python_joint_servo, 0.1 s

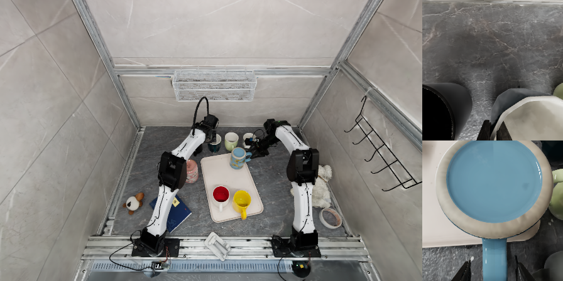R joints 6 137 123 -77 -36 -93, 449 -164 90, -8 59 -80, 99 14 1, 42. L joints -25 138 128 -51 -11 -22, 547 86 107, 52 -3 -85, 0 -100 4, 8. Camera -116 68 891, 64 0 -77, 0 -100 0
right.servo_j([0.097, 2.392, 2.138, -1.346, -0.620, -1.630])
right.gripper.move(0.042)
left.servo_j([-0.434, 2.411, 2.238, -0.883, -0.194, -0.391])
left.gripper.move(0.008)

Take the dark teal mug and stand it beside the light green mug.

right.servo_j([0.098, 2.393, 2.141, -1.343, -0.628, -1.628])
left.servo_j([-0.436, 2.419, 2.252, -0.904, -0.194, -0.393])
left.gripper.move(0.000)
